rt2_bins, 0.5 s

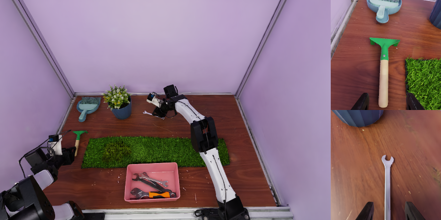R 566 -8 46, 29 60 -74, 91 -41 2, 37. L 304 419 78, 84 -3 -54, 3 -99 10, 46. Camera -108 -41 859, 64 -3 -76, -3 -100 1

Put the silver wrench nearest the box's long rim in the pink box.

0 129 131 119 125 128 128 168 128 128 128 128 128 128 128
